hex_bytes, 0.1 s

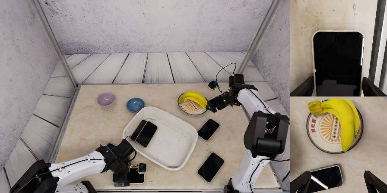R 366 752 600, -25 87 42, 86 1 51, 87. L -105 863 260, 26 96 -1, 0 -1 -100, 76. Camera 885, -2 75 66, 100 2 0

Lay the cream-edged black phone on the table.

8008008008008008000028038047FC8078028074EB
